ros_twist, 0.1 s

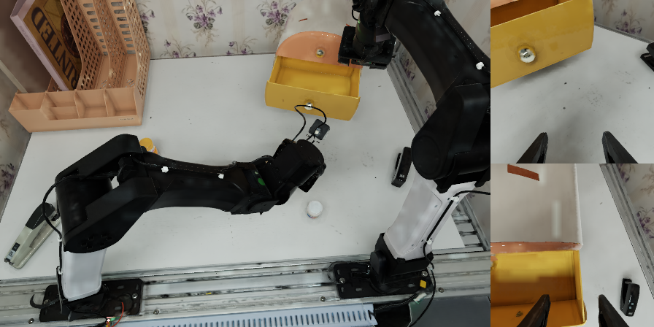R 425 -304 234, 42 -22 -88, -36 -93 6, 45. L 266 -173 118, 71 -52 -47, -64 -76 -14, 52. Camera -122 -8 718, 53 -3 -85, -7 -100 -1

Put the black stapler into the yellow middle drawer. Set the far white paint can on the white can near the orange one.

right_twist: {linear: {x: -0.208, y: -0.120, z: -0.150}, angular: {x: 0.14, y: 0.38, z: -0.11}}
right_gripper: {position: 0.047}
left_twist: {linear: {x: -0.130, y: 0.022, z: -0.052}, angular: {x: 0.58, y: 0.62, z: -0.64}}
left_gripper: {position: 0.056}
